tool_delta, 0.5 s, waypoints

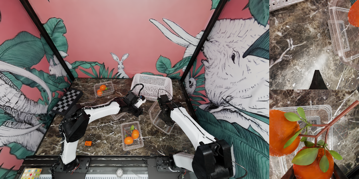R 237 688 296, 27 95 17, 73 -9 -68, 54. L 62 716 362, 63 77 12, 62 -40 -67, 0. Camera 798, 1 77 64, 100 -1 0

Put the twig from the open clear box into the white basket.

R606482460507521514496 L509492379485537491500
